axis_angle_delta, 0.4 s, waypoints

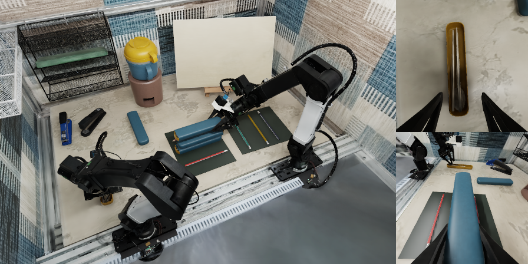R 257 -66 90, 2 91 -41, 100 1 6, 47. L 181 382 48, 47 -6 -88, -13 -99 -1, 68. Camera -382 294 851, 61 -28 -74, -42 -91 0

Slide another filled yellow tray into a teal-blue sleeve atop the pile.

right position: 0.1 0.0 0.0; rotation: -0.54 0.41 0.73 0.4; gripper: 0.1
left position: -0.8 1.6 -0.7; rotation: 0.54 0.63 0.56 4.1
